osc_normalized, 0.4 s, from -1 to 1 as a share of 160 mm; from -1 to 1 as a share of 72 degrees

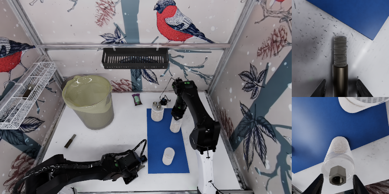R 428 -224 155, 0 0 -100, 89 -45 0, 49. L 151 35 14, 17 -29 -94, -86 -52 0, 48. Camera -83 -33 894, 67 0 -75, 0 -100 0

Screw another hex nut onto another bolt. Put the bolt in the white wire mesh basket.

[0.000, 0.001, -0.003, -0.001, 0.000, 0.003, -0.05, -0.002, -0.009, 0.000, -0.005, -0.001, -0.003, -0.02]
